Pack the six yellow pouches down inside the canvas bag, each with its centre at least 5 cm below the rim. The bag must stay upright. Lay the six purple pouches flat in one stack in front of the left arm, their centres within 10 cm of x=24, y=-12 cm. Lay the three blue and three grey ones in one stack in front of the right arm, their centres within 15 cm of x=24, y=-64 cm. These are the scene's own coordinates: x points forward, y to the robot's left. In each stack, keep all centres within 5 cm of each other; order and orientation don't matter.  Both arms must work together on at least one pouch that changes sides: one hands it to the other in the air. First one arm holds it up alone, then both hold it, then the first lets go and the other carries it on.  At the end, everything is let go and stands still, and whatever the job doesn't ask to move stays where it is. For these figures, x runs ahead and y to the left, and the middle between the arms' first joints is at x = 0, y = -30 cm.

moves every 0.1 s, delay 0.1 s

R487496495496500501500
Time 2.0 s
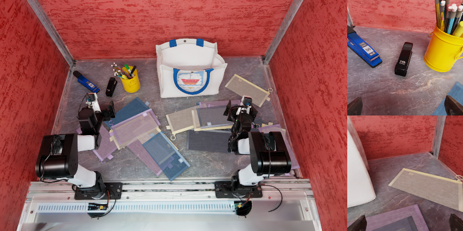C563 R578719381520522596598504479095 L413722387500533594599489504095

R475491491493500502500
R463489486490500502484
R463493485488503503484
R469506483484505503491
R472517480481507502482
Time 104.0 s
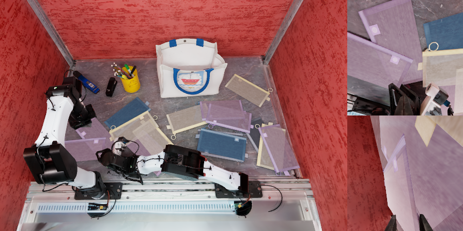C563 R409739327422546542540589478030 L408709350501600501588499548000

R517498491488499477500 L515501489515488485508
R531494484490498481500 L517510487516486483511
R541484480493499486500 L517515493517485481500
R534484483495499491500 L513510501514489486500
R529477497497497492500 L511511505515489485508
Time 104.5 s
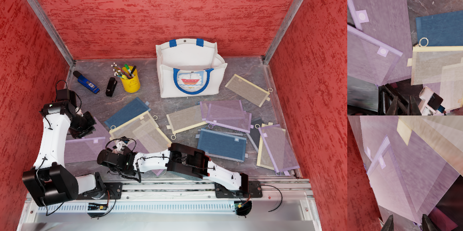C563 R418739322433564537557576470032 L412712343516597518578477559013

R525473511498496491500 L511512506517489485508
R534474522498493486500 L511516502517488484512
R540474530499492483500 L511513503518488484508
R538476529500492484500 L510508508517490486500
R537478526500490484490 L508509508517490486508
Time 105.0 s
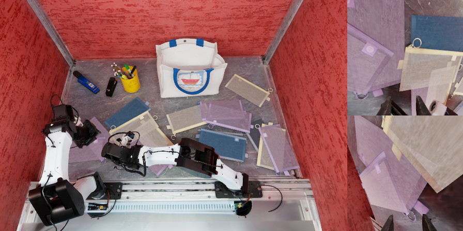C563 R427735330441574533568567470032 L415718342526590535563456564028

R536478522499488483490 L508509508517491486508
R532477520499488485494 L507509506516491487500
R534476523499488485493 L507508507516491487500
R537477525499488484493 L507508508517491486500
R536478522499489485500 L506508507516492487500
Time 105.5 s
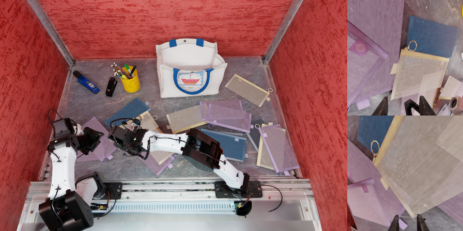C563 R438734340454585527582552477017 L417724341533579552547439564036

R537480523499489484493 L505508507516492487500
R539485523498488483493 L505507508517492487500
R537488521498489484500 L504507508517492488500
R539496523497489482500 L504501508513495491500
R543505522496489479500 L502494509510498494500
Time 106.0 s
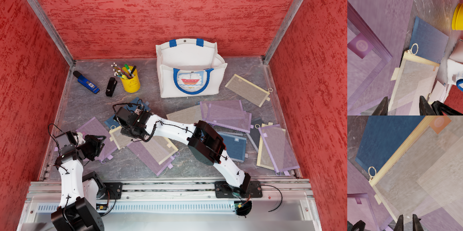C563 R449728352465590525591540485010 L418731341535567565530426560036

R540510519495489480500 L501490509509500497500
R543513519495489479489 L501494506506501498500
R542512518495489479489 L502496504505501498500
R539509518496490481500 L502497503505501498500
R532506511497492485500 L501498502504501499500
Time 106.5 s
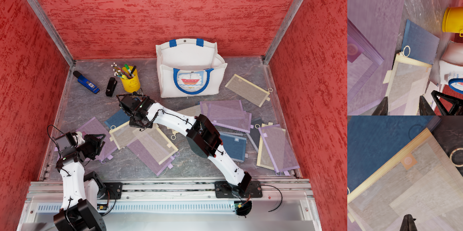C563 R460732363482596520598520495000 L418728343537562569528422556036

R530506508497493486500
R526506506497494487500
R523506508497495488500
R523507508497496489500
R523506507497497490500
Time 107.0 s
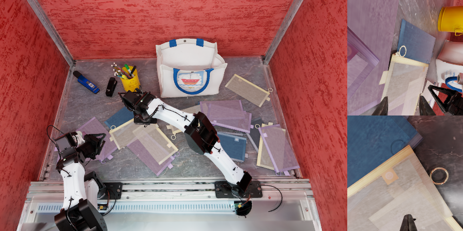C563 R465735366490598518599510500000 L418728343537561570528421554036

R521504505497497491500
R519502505497497492500
R518501505497497492500
R519502505497497492500
R518501503497498493500
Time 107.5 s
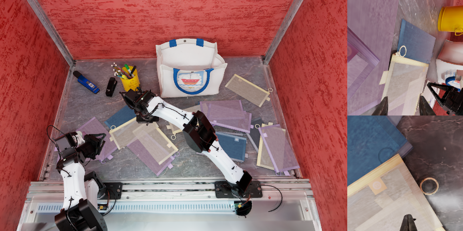C563 R468737368495598518600505503000 L418728343537561570529421554036

R516501501497499494500
R514499499498499495500
R512498499498499496500
R512498499497500496500
R512498498497500496500
